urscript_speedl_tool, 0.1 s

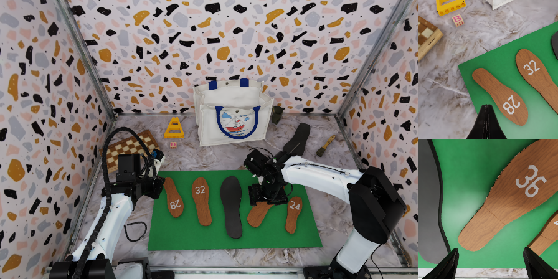R 192 810 377, 1 100 0, 100 -1 6, 77. L -182 746 430, 25 77 59, 92 0 -39, 0. Camera 883, 0 77 64, 100 1 0

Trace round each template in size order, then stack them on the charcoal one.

speedl(in_tool([0.003, -0.002, 0.030, 0.03, 0.01, 1.44]), a=5) # right
rq_move(35) # right
speedl(in_tool([0.000, 0.000, 0.000, 0.00, 0.00, 0.00]), a=5) # left
rq_move(255) # left
